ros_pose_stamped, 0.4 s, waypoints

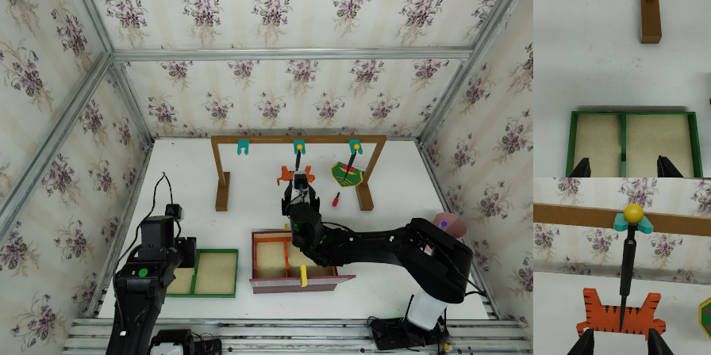R 383 -47 209, 99 -11 -6, -10 -99 7, 39. L 239 282 179, 63 -6 -78, -10 -99 0, 46. Camera -109 95 891, 61 -6 -79, -10 -99 0
right_pose: {position: {x: 0.3828, y: -0.0472, z: 0.2095}, orientation: {x: 0.728, y: -0.014, z: 0.683, w: 0.060}}
right_gripper: {position: 0.0386}
left_pose: {position: {x: 0.2389, y: 0.2816, z: 0.1793}, orientation: {x: 0.942, y: -0.047, z: 0.333, w: 0.018}}
left_gripper: {position: 0.0462}

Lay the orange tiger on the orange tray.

right_pose: {position: {x: 0.3844, y: -0.0489, z: 0.2262}, orientation: {x: 0.711, y: -0.032, z: 0.701, w: 0.043}}
right_gripper: {position: 0.0379}
left_pose: {position: {x: 0.2390, y: 0.2816, z: 0.1794}, orientation: {x: 0.942, y: -0.046, z: 0.333, w: 0.017}}
